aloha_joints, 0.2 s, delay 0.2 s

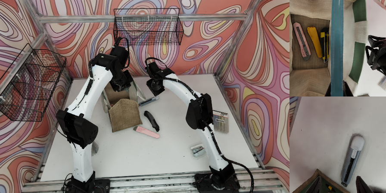R joints 30 140 134 -59 8 84, 512 -39 113, 44 9 -90, -73 -54 -41, 50. L joints -24 116 131 -82 2 -48, 409 115 260, 34 -18 -92, 35 -89 30, 14. Camera -110 46 827, 62 -3 -78, -5 -100 0
[-0.417, 2.017, 2.280, -1.432, 0.030, -0.833, 0.15, 0.527, 2.440, 2.342, -1.026, 0.143, 1.461, 0.55]

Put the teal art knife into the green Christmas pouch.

[-0.392, 2.063, 2.164, -1.330, 0.093, -0.644, 0.00, 0.527, 2.440, 2.342, -1.026, 0.142, 1.461, 0.55]
